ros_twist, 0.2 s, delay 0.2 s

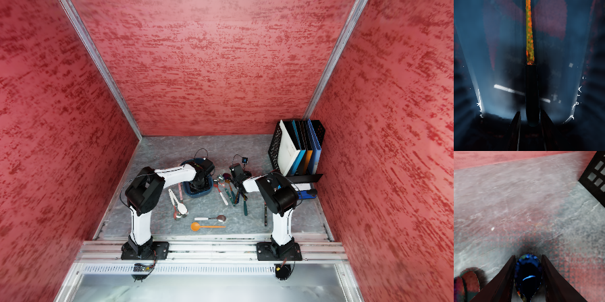R 420 -162 26, 75 -14 -65, -19 -98 0, 38. L 310 88 18, 13 5 -99, 34 -94 0, 27. Camera -131 -58 901, 64 -1 -77, 0 -100 1

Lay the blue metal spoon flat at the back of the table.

right_twist: {linear: {x: -0.002, y: 0.003, z: 0.078}, angular: {x: 0.00, y: 0.00, z: 0.04}}
right_gripper: {position: 0.000}
left_twist: {linear: {x: 0.000, y: 0.000, z: 0.000}, angular: {x: 0.00, y: 0.00, z: 0.00}}
left_gripper: {position: 0.027}
